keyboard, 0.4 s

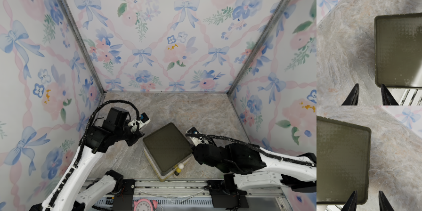R 176 583 250, -28 69 66, 78 -23 58, 32. L -79 577 307, 51 74 44, 56 10 -82, 32. Camera 859, 1 77 64, 100 -1 0

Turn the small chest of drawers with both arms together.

R> f1 w1 x1 L> a1 f1 w1 x1
